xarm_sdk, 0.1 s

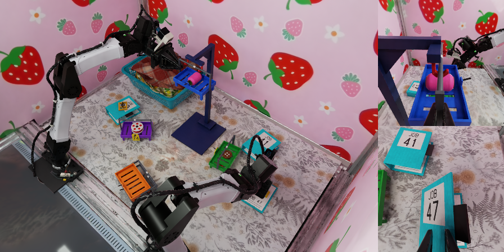R 382 -363 125, 68 6 -73, 7 -100 -2, 16. L 445 55 362, 3 -99 -11, -100 -3 1, 8. Camera -173 -534 1025, 49 43 -76, 65 -76 -1
right.set_servo_cartesian([381.7, -362.6, 125.2, -178.7, -43.2, 2.9])
right.set_gripper_position(145)
left.set_servo_cartesian([445.2, 55.4, 361.7, 175.5, -83.8, -83.7])
left.set_gripper_position(69)

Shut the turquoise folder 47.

right.set_servo_cartesian([394.4, -388.6, 111.7, -180.3, -44.7, 5.8])
right.set_gripper_position(141)
left.set_servo_cartesian([445.2, 55.4, 361.7, 176.2, -83.8, -84.3])
left.set_gripper_position(18)
